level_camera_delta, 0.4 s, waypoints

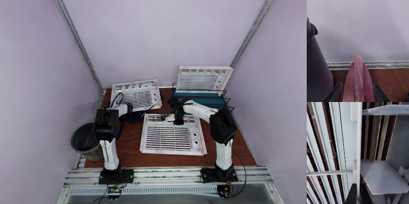R 164 805 450, 1 100 5, 5 -5 100, 3. L -357 744 449, -96 28 3, 3 0 100, 41. Camera 861, -1 78 63, 100 1 0

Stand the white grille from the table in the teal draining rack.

R580351506554498501497 L500500500500500500501
